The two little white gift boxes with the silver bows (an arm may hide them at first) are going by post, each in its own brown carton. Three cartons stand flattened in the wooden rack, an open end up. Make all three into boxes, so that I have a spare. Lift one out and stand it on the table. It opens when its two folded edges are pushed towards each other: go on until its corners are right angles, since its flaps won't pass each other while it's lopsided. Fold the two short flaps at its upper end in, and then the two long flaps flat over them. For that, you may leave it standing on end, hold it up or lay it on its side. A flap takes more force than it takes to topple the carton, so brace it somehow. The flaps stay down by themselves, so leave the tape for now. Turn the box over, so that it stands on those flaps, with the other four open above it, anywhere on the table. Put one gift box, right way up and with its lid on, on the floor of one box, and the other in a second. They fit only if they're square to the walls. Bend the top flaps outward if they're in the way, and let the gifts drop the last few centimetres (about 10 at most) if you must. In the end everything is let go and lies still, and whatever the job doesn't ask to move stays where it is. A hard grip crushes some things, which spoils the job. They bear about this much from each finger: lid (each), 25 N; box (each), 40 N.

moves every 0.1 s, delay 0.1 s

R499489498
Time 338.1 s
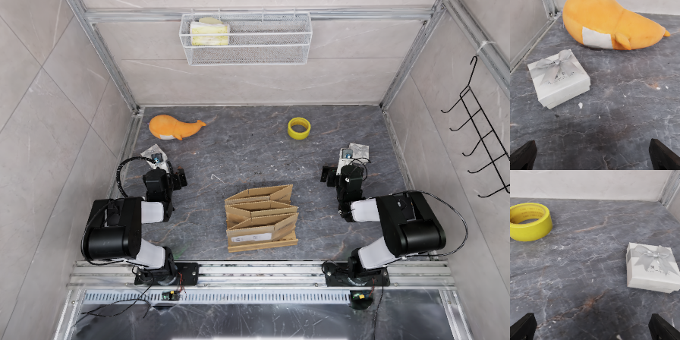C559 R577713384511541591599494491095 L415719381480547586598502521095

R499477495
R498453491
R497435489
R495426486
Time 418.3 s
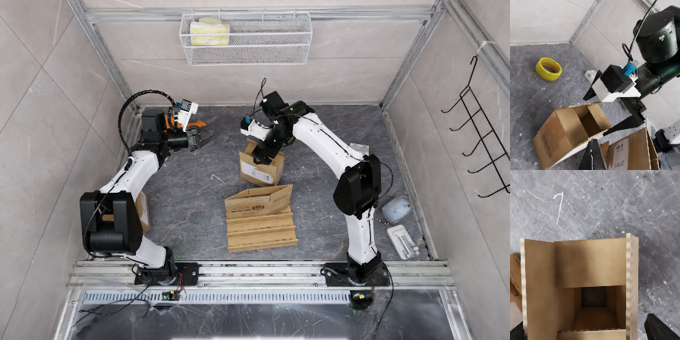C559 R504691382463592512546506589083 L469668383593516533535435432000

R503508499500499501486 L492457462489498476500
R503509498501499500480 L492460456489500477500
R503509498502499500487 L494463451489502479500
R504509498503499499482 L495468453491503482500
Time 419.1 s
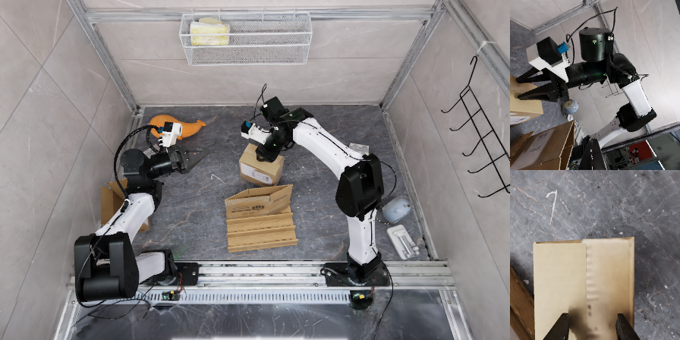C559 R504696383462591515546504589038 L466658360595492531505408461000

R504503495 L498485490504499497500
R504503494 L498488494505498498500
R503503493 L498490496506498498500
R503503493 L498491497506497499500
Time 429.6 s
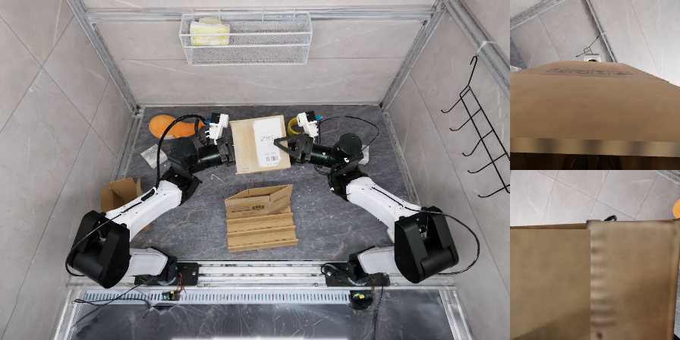C559 R513652362402489519498591542086 L500651362595488528501410457022

L502506504498499501540
L502507504498499501540
L501507503498499502524
L501504501499500501514
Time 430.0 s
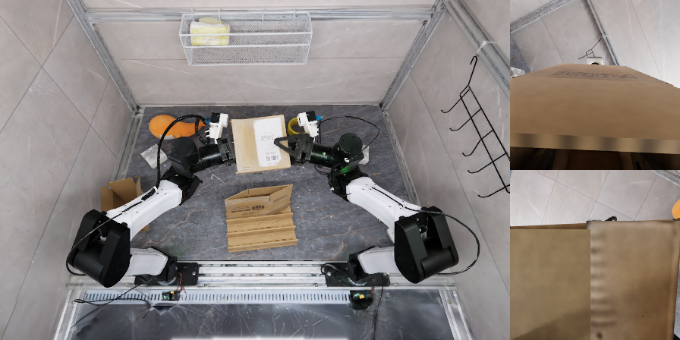C559 R513652362402489519498591542086 L500652363595488529502409458064

L501503501499500501513
L501503501499500501513
L501503501499500501513
R500500500500499499514 L501503500499500501513
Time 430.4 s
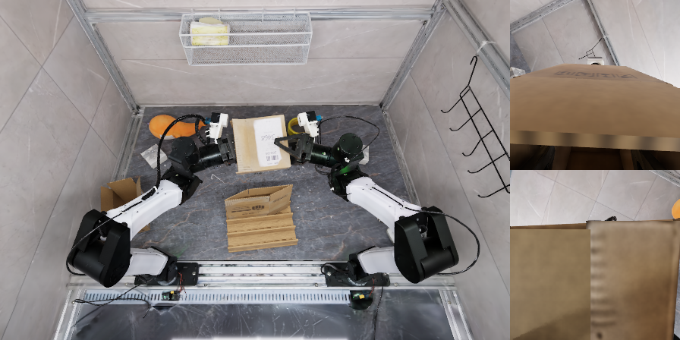C559 R513652363402489519498591542086 L500652363595489529502409458065

R500500500500499499510 L501503500499500501513
R500500500500499499507 L500502500500500500512
R499498499 L498498500501500499512
R499497499 L498497500501500499512
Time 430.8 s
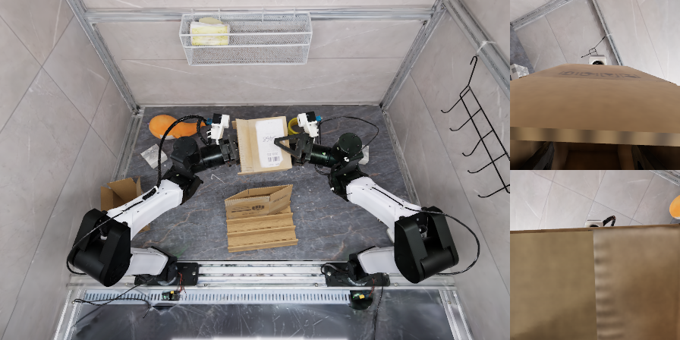C559 R513653363402490519499592540094 L500654363595491529503409459066

R499496499 L498497500501500499512
R512495501 L498497500501500499512
R523495503 L499497499501500499512
R531496503507502497500 L488497497501500499512
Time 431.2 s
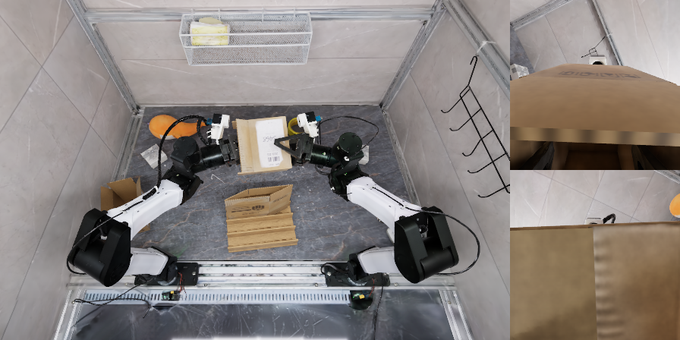C559 R516653363402491519499591541094 L500654363595491529503409459066

R532497498512503493500 L477498496501500499512
R514501489521502485500 L458502498501497502512
R498507484526502479500 L446505497501494506512
R488513482528500473500 L451514505501489515512
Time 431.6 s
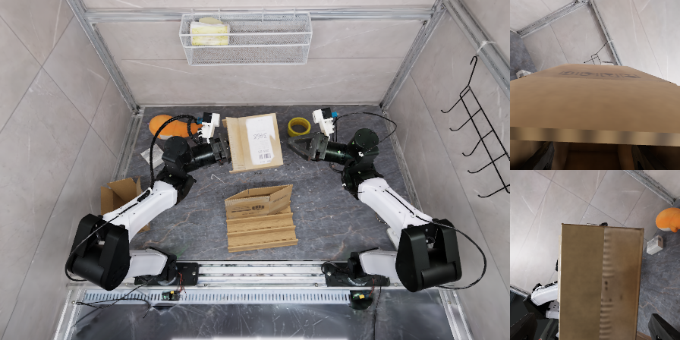C559 R523650362402497522510582556094 L489653366593491536507410458066

R485521483528499470500 L462525513499484523512
R489528484526497467500 L471539517496484531512
R492533483525495465500 L470545519495483536512
R495534479524491465500 L464550514495485540512
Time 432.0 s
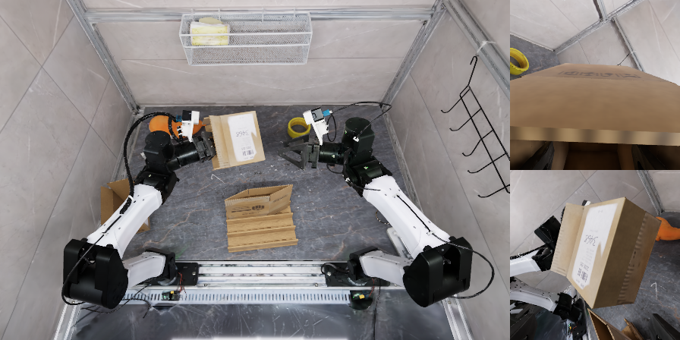C559 R517650357404517520526555579094 L478657371586510550534415459066

R497534476523487465500 L461554508494488542512
R499534475522483466495 L460556499493493544512
R501535474520480466495 L460557495491497545512
R503533472519476468492 L460557489488502545512
